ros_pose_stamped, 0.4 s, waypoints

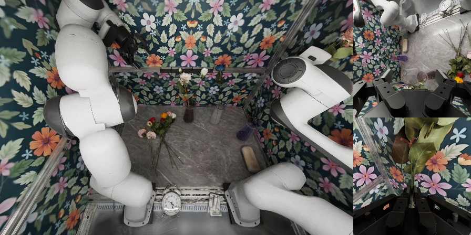R 386 -456 589, 54 -73 -42, -83 -54 -12, 6. L 492 240 604, -31 -64 -70, 0 74 -68, 85. Camera -91 84 916, 61 0 -79, 0 -100 0
right_pose: {position: {x: 0.3864, y: -0.4559, z: 0.5889}, orientation: {x: 0.724, y: -0.432, z: 0.496, w: 0.210}}
right_gripper: {position: 0.0055}
left_pose: {position: {x: 0.4916, y: 0.2404, z: 0.6042}, orientation: {x: -0.058, y: -0.920, z: 0.359, w: 0.144}}
left_gripper: {position: 0.0850}

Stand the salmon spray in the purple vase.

right_pose: {position: {x: 0.3921, y: -0.4640, z: 0.5214}, orientation: {x: 0.720, y: -0.434, z: 0.500, w: 0.207}}
right_gripper: {position: 0.0000}
